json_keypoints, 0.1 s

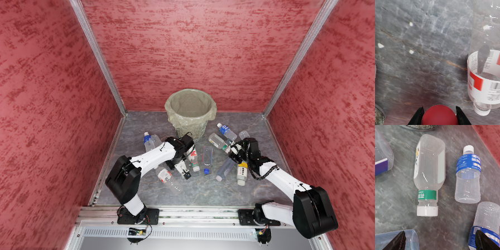R 339 -216 117, 72 19 -67, 62 -62 49, 68. L 246 133 99, 16 11 -98, -64 77 -1, 29. Camera -126 68 903, 63 -1 -77, 1 -100 1
{"right": {"points": [252.6, -239.3, 197.2, 311.8, -188.6, 95.7, 366.4, -243.2, 138.9]}, "left": {"points": [227.2, 119.7, 216.4, 230.2, 152.3, 98.4, 261.6, 114.2, 99.0]}}

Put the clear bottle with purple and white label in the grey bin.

{"right": {"points": [250.1, -230.2, 209.1, 300.9, -180.4, 102.9, 361.5, -226.9, 146.6]}, "left": {"points": [216.3, 138.2, 257.0, 233.2, 156.0, 139.1, 248.2, 142.9, 141.0]}}
